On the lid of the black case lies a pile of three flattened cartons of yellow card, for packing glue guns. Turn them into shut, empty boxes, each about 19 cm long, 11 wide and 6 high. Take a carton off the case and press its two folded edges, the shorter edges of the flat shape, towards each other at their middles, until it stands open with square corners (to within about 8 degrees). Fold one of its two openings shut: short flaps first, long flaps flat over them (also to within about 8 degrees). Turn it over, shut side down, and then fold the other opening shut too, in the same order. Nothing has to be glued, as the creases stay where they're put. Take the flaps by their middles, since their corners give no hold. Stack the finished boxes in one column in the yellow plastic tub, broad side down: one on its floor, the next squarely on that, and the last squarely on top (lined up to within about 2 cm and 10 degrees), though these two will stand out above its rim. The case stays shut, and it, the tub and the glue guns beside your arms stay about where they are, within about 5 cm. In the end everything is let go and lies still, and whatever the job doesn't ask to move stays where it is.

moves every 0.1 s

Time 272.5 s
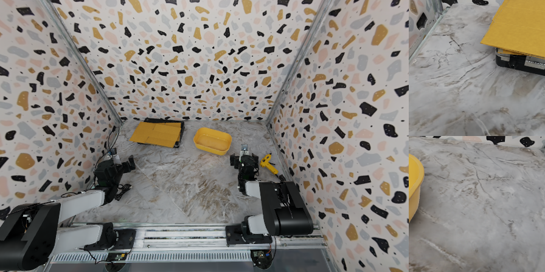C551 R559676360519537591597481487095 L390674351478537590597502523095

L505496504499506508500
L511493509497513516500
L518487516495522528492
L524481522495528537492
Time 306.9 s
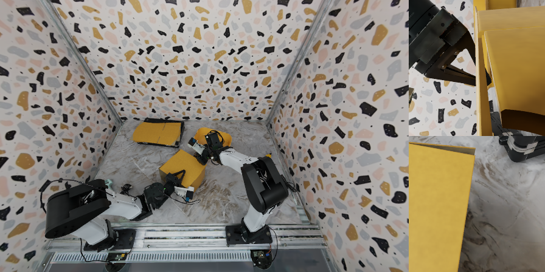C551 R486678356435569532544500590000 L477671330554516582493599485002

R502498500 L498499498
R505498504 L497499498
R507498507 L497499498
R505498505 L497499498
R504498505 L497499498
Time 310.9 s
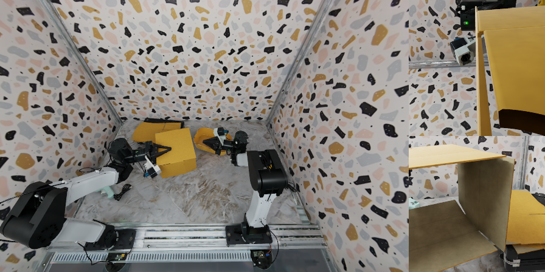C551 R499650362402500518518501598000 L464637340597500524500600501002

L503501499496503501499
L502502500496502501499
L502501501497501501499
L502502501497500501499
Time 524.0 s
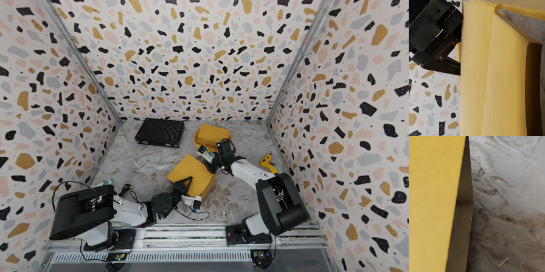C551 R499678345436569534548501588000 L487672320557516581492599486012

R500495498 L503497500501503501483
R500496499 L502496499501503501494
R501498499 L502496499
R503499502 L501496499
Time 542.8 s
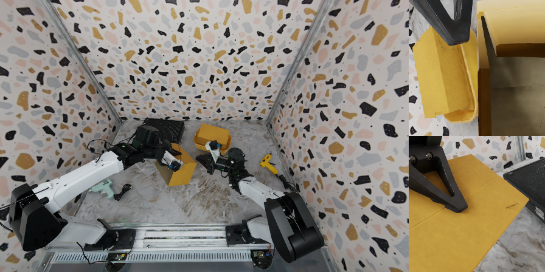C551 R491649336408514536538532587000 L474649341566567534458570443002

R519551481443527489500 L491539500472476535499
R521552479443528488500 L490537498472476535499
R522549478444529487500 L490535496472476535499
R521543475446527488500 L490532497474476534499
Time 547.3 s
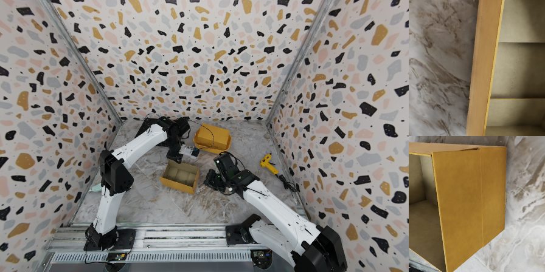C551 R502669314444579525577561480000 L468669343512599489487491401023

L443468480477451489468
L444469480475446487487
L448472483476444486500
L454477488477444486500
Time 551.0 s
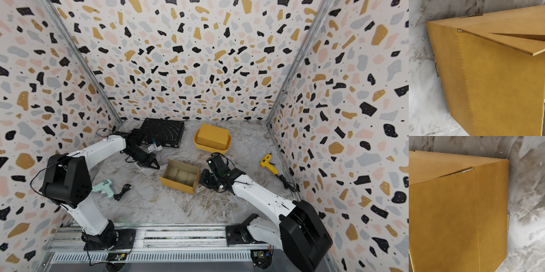C551 R497679319445580523577559478000 L442677336559579484574439472000

R465502514 L535509491
R467506517503501502500 L532514492502498498500
R470513516503501502500 L529518494503498498500
R478519512503501502500 L521521498503497498500
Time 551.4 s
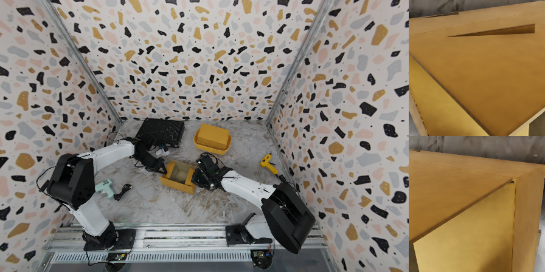C551 R487684322445581522578559479000 L452683331559579481574439473000

R483520509503501502500 L516522501504498498500
R489509506503501502500 L511513503504498498500
R494503502 L507506503503499499500
R498486499 L505488503
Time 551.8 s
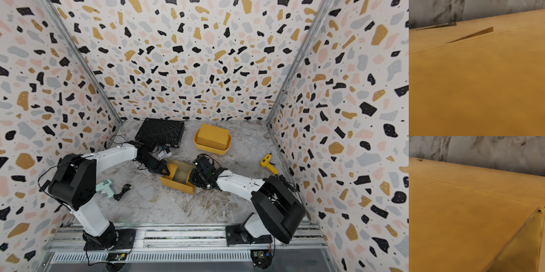C551 R483687324444579524577560479000 L455686331560579484574438473000

R499473498 L504473501
R499456497 L504456502
R498444497 L504444502
R497451489 L507446504
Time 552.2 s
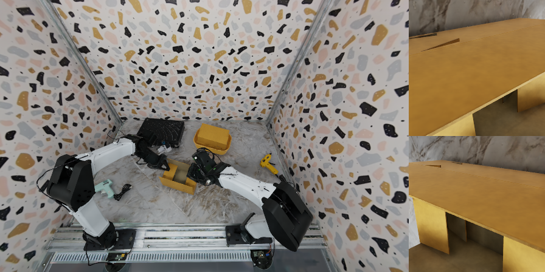C551 R482676326443577526575563480000 L456678334560579485574438473000

R496464481498500497500 L510454506
R490483468496500496500 L518471514
R485491461496500496500 L524486523
R478497458497501497500 L531502531496500502500
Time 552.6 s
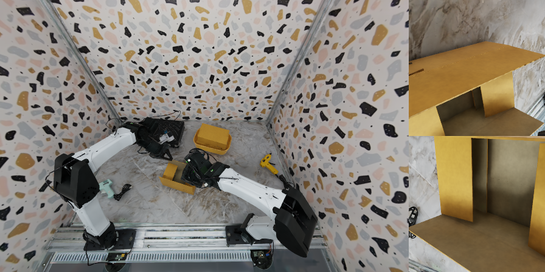C551 R476667317443579524577561482000 L462663343561578487573438470000

R473497460499503498500 L533511535495500502500
R471502471500504499500 L534515527497500502500
R471508483500506500500 L533517519
R475514498501506500500 L528519506
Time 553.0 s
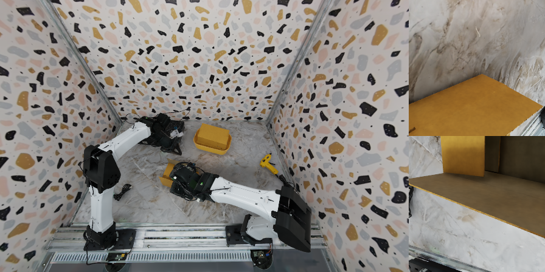C551 R467669305445580522579559482000 L472668352561578484573438472000

R478515505501505500500 L525519502
R484506506502504502500 L516514502
R489498505503503503500 L510509505
R492493503503502503500 L505508505
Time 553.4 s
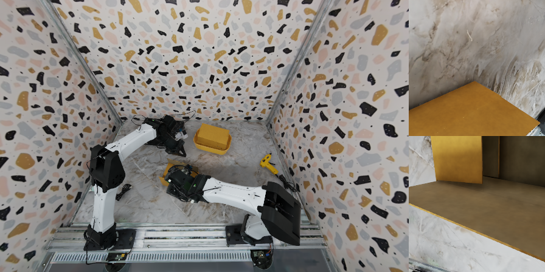C551 R464674306446581524578559479000 L477670351560578483573437472000

R494495502 L504508504
R496496501 L503508504
R497496500 L502508504
R497497500 L501508503
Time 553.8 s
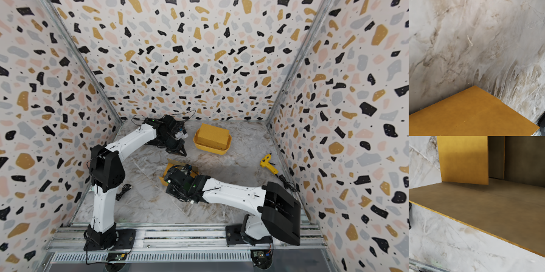C551 R463673306445580525577560479000 L477670352561578485573438472000

R498497500 L500508501
R499498501 L500506500
L500503500
hold
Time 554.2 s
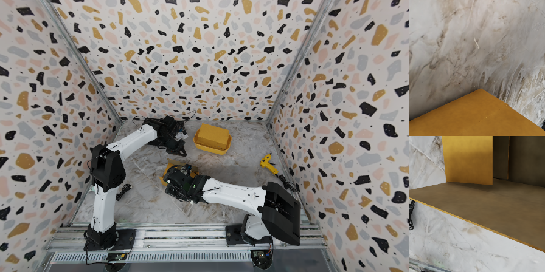C551 R463672307445579526577560480000 L477672353560579485574439472000

hold
hold
R499507503 L502505495
R497513505 L503511491
R500517515 L500513481
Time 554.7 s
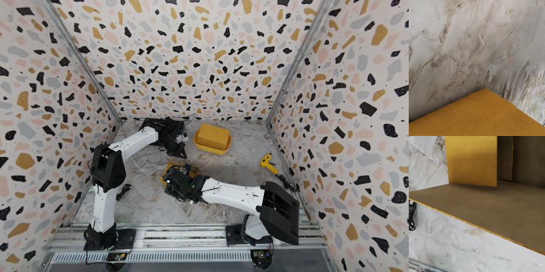C551 R461673307444579526577561480000 L477678350558579482575439474000

R505520523 L498506475
R511519531 L494493473505499497500
R514518532499497499500 L493486474507499495500
R515521526499495499500 L493489479508499495500
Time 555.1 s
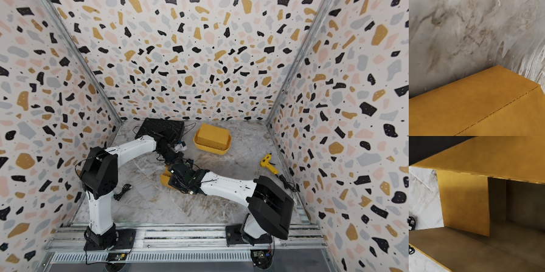C551 R463676317445579528576561477000 L475683340557580480576440475000

R515526521499495499500 L491497479506499496500
R512530512499495499500 L492506485504500497500
R511534506499495499500 L493510490504500498500
R508530500498495499500 L497506498504500497500
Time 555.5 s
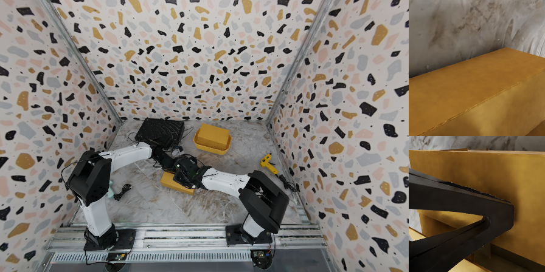C551 R467683324444578528576561478000 L472686334559579483574439473000

R506525497498496499500 L497507498503500498500
R505517495498496499500 L497507499
R505514495498497499500 L497508498
R505503495498497498500 L497498499
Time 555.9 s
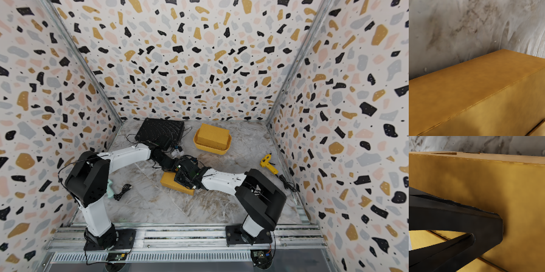C551 R467686325444578528576562480000 L472686334562577485573437473000

R507494495498498498500 L496488499
R513485494498498498500 L490480500
R518476493499498498500 L485471502502500502500
R528477494502498496514 L476470505508499501514
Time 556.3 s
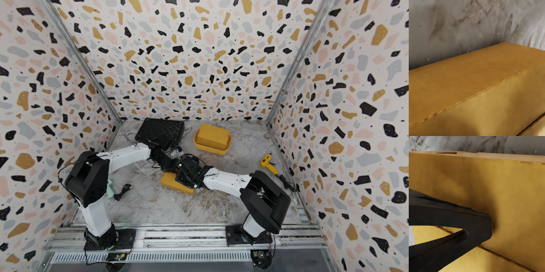C551 R469682324445579527577561479001 L471685333559579483574438474001

R535484494505498493507 L469471509515498499507
R546499494510499486515 L458478513528495498515
R558513493515501478508 L452488515538493498508
R569523493520502471524 L448495521549491497524
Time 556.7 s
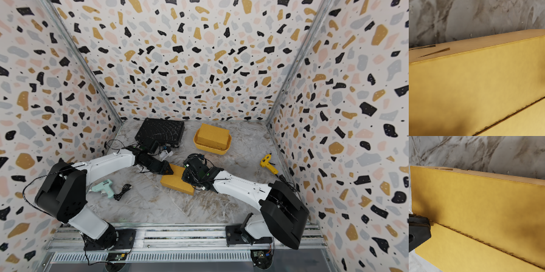C551 R481678325452579538582556486020 L457684331560580502576444467021

R573523497524503468518 L449494533558490497517
R569520499525503469521 L451492540560489498521
R564516501525503470512 L450497540556487501512
R555513503521503474513 L453499539547486504514
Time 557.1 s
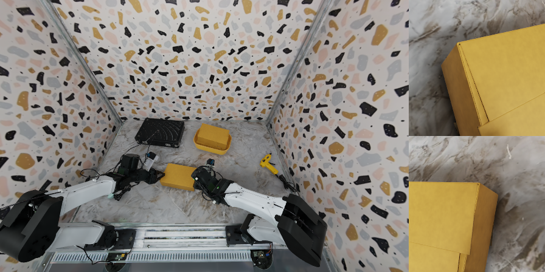C551 R499683324474577558593536495046 L443687333561566543577460451047

R546511503517503478508 L464489536541489502507
R527503504512501486500 L477482532531492503500
R515501503508500492500 L481483528522493504500
R509501502505500495500 L487485522515494504500
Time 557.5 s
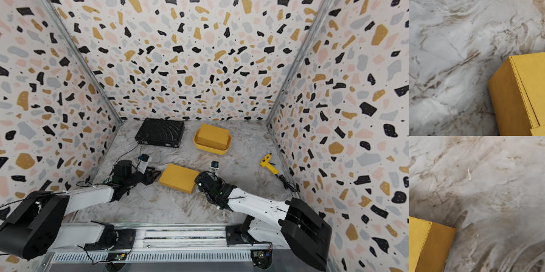C551 R506683325484573567597524497052 L437687339557556560581472449053

R508503499502500496500 L493485515511497502500
R507504497501500497500 L496486511509498501500
R507505497500499497500 L497488509508499501500
R506505497 L497489507506499501500
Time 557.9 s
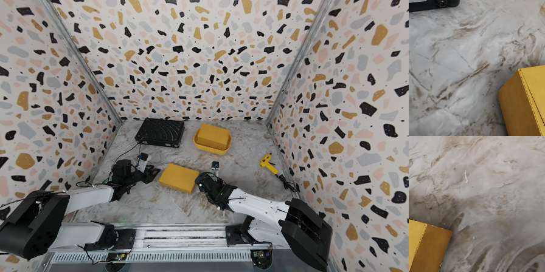C551 R507684325485572568597522498052 L436686341555554564583477449053

R504503498 L498492504504500500500
R502501500 L499494502
L500494501
L501496500
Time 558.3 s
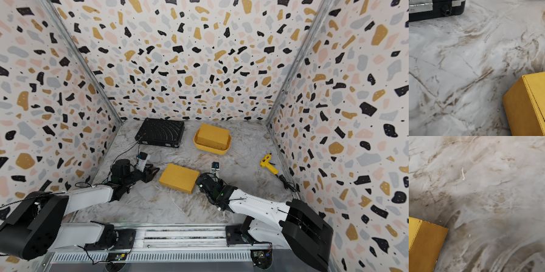C551 R508684325485572568598521499052 L435684342554552566583479449053

L501498500
hold
hold
hold
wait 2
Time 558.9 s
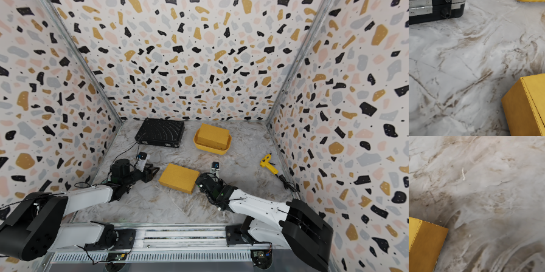C551 R508684325485572568598521499052 L435684342555551566583479448053

hold
hold
R497504499500501500500 L503504501500501500500
R493507499500503500500 L505508502500503500500
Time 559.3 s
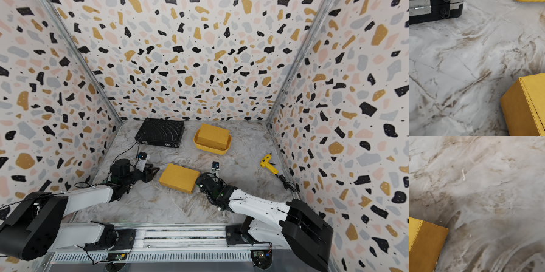C551 R508684325485572568598521498052 L435684342555551566582478448053

R489514499500505500500 L508514504500505500500
R485519498500506500500 L511517505501508500500
R487516501501506501500 L511514505502507500500
R489511504502506503500 L511508506504505500500
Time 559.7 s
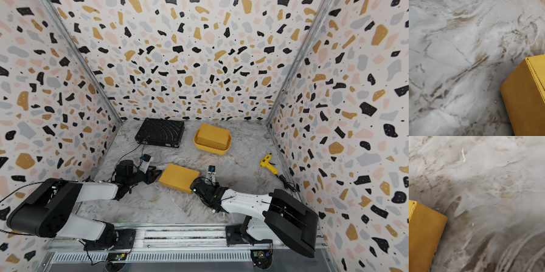C551 R504691323489573567598518496052 L437692342558554560580477444053

R490505507503505503500 L511501505505503500500
R489503507502504503500 L512499504505502499500
R487501506502503502500 L513499501503501500500
R486498507501502502500 L512500500
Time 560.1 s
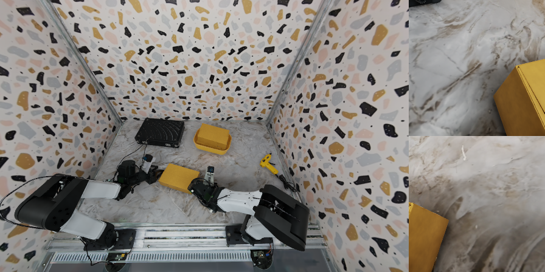C551 R503693324490573568598519494052 L440691342561552561578479441053

R483495507502502503500 L511501498501500500500
R483493507502501504500 L509502498
R484494506502501504500 L508503497499500499500
R485494506502501504500 L508504496
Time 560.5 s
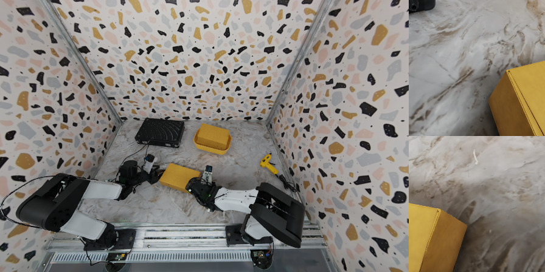C551 R500693325490572569598521493052 L442691343561550562578480440053

R484493505502500505500 L508504494497501498500
R484493505501499505500 L508504494497502499500
R484493504501499506500 L508505493497502499500
R484493504501499506500 L508504493497502499500
R484494504501499506500 L508505493497502499500
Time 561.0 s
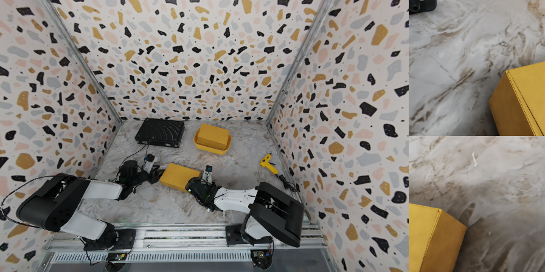C551 R500693325490572569598520493052 L442691343560550562578480441052

R484493504501499506500 L508505493497502499500
R484493504501499505500 L507504493497503499500
R484494504501499505500 L507504493498503499500
R484493503501498506500 L506504493498503499500
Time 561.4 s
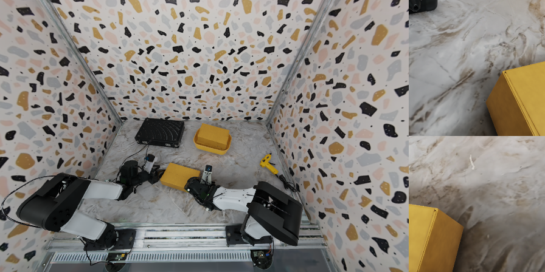C551 R501692326493571570598519491052 L443691343560550563579480442052

R485494502501498506500 L506504493498503499500
R485493502501497506500 L506504493498504499500
R484493502501497506500 L505504493498504499500
R484493502501497506500 L505504493498504499500
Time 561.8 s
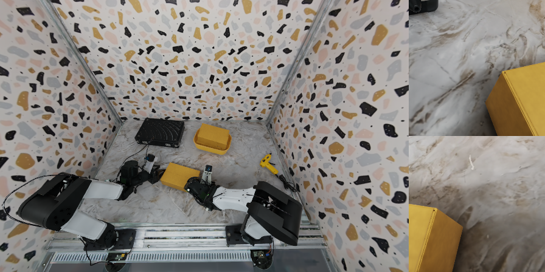C551 R501692326493571570598519491052 L443691343560550563579479442052

R484493502501497507500 L505504492498504500500
R484494502501497507500 L505504492498504500500
R484494502501497506500 L505504492498504500500
R484493502501497507500 L505504492498504500500
R487488504501497507500 L508498494498504499500
R490483505501497507500 L511493495498504499500
R497477510501497507500 L517488501498504500500
R503472515501497507500 L524482506498504500500
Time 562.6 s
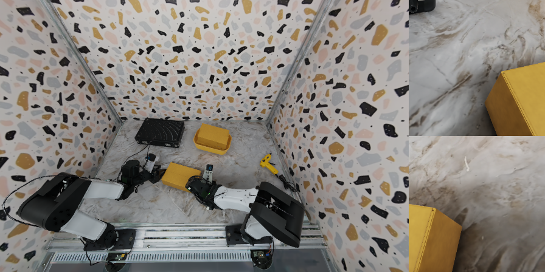C551 R503691327493572569598519490052 L445690344559551562579479442052

R509473522502496507500 L530482513499504499500
R512477525503495506500 L533485516500504499500
R513483526503494506500 L534492517499504499500
R512488525503492505500 L534498518498503499500
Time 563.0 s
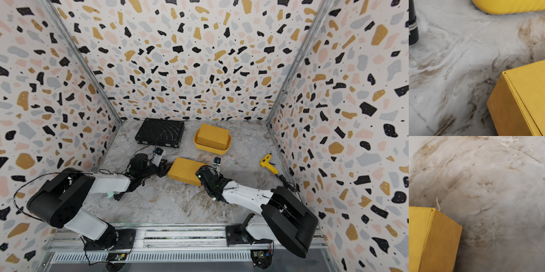C551 R513687335496573568597518485052 L454686351560551562578479441052

R511491524503491506500 L534498519498503499500
R511492524504490507500 L535497520
R511491524504490507500 L535496521
R510491523504489507500 L535496521
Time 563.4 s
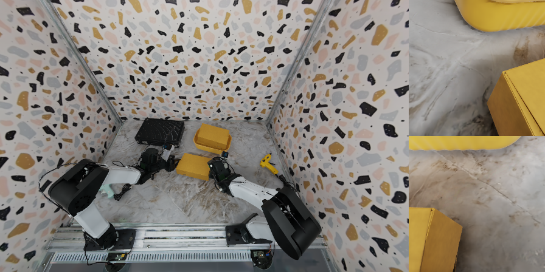C551 R523687343497573568597518484052 L464687358561551560577478440052

R509492523504489506500 L534496520
R508493522504488506500 L533497521
R502495519503488505500 L527497517
R497496515503488505500 L521497514
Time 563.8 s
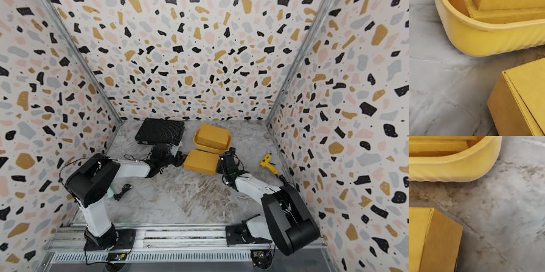C551 R532687349497573568597519484052 L473687365562551560577478440052

R488494510502488506500 L512497508
R484493507503489506500 L508496505
R481492504503490506500 L505495502
R482494503502491506500 L505495502
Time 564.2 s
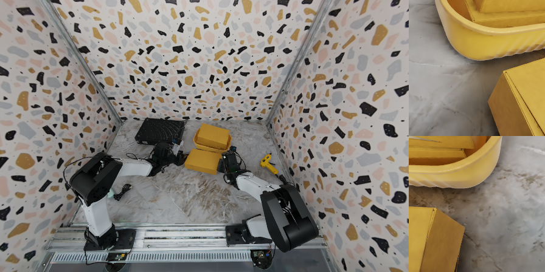C551 R533687351496573569597519486052 L474688366561552560577478441052

R482494503502491506500 L506495501
R482494503502491506500 L506494501
R483494502502492506500 L506494501
R483495502501492506500 L507494500
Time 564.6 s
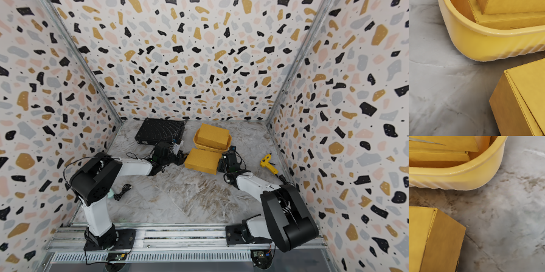C551 R532687351495572569597519488052 L474687367560553560578478442052

R484496501501493506500 L506495499501502499500
R484496501501493506500 L507495498501503498500
R485496500501493506500 L507496497501503498500
R485496500501494506500 L507495497501503498500
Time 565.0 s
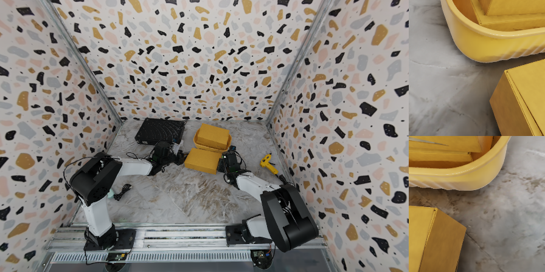C551 R532686351494572569597519489052 L474687367559553561579479442052

R485496500501494506500 L507495497501503498500
R485497500501494505500 L507496497501503498500
R485497500501494505500 L508495497501504498500
R485496500501494505500 L508495497501504498500
R485497500500494505500 L508495497501504498500
R485497500500494505500 L508496497501504498500
R485497500501494505500 L508496497501504498500
R485497500500494505500 L508495497501504498500
R485497500500494505500 L508495497501504498500
R486497500500494505500 L508495497501504498500
R486491500500494505500 L508489497501504498500
R486485501500494505500 L508484497501504498500
R486474501500494505500 L508472498501504498500
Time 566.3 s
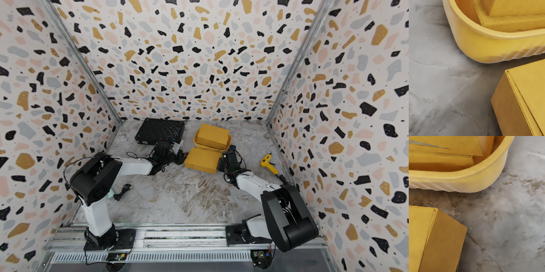C551 R532686352494572569597519489052 L474687368559553561579479443052

R487464501501494506500 L509460498501504497500
R487455501501494506500 L509448498502504497500
R487454500500494506500 L510439498503505496500
R487461496497494505500 L510436498503505496500
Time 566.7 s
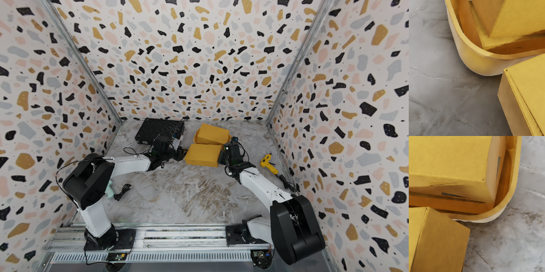C551 R532669356494567574597521489052 L473679370556556561580479444052

R487469490494493504500 L512437497503506495500
R488476488492493504500 L513438499503506495500
R490480488490493503500 L515436501504507495500
R493489493489492503500 L518438507505507494500
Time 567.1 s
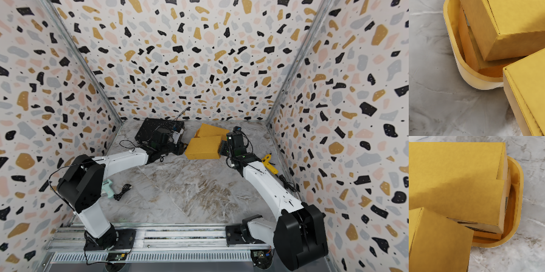C551 R532655359493563577597523490052 L474670371555558560581479445052

R496497496488492502500 L520440512506507493500
R499513502486492502500 L523449520506507493500
R501526507484492501500 L526463526505507494500
R501534510483491501500 L527478530504507495500
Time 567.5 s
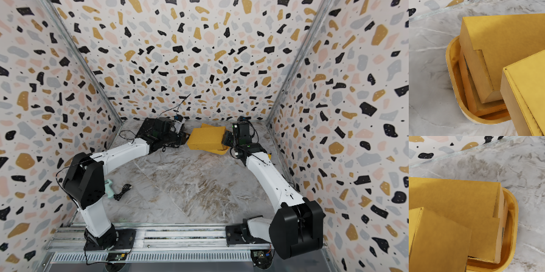C551 R537646368494562578596524489052 L478657381556555562581480445052

R499534512484491501500 L528487529502508496500
R498529515486491502500 L528489528502508496500
R498523517489491503500 L528488528502509496500
R498523519490491503500 L528491526502509496500
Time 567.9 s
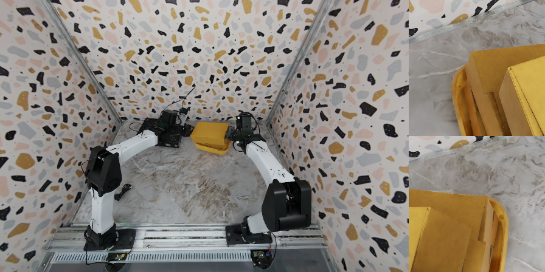C551 R542649378494566575597522489052 L484657394557554563581480444052

R498523519490492503500 L527494525501509497500
R496526519491492503500 L525502523500508497500
R495528518491492504500 L524508521500508498500
R492529511492492504500 L520512514499508499500
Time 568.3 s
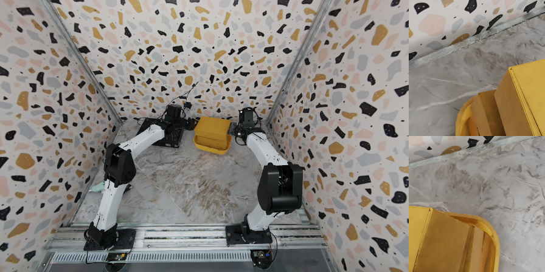C551 R546652387494568573597521489052 L488656405558551563580480443052

R490526508493493504500 L517512508498508499500
R486519501494493504500 L513508499498507499500
R485512498496494504500 L511503494499507499500
R485509495496494504500 L510500491499507499500
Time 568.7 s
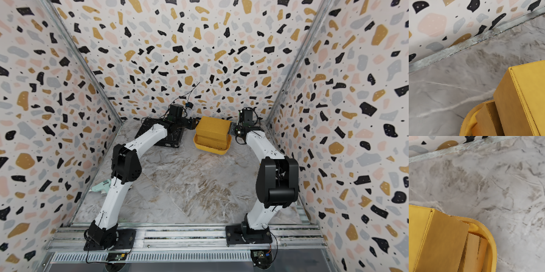C551 R547657390493570571597521489052 L490660409558552562579479443052

R485508495496494504500 L510499491499507499500
R485508495496495504500 L510499491499507499500
R485509495496495504500 L511500491500507498500
R486509494496495504500 L511502491499507498500
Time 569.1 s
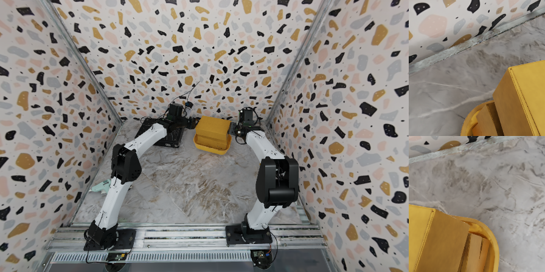C551 R546657390492570571597521491052 L489659409559552562579479442052

R487509494496496504500 L512502491499506499500
R489509495496496503500 L512502491499506499500
R489509495497497503500 L512502491499505499500
R489508495497497503500 L512502491499505499500
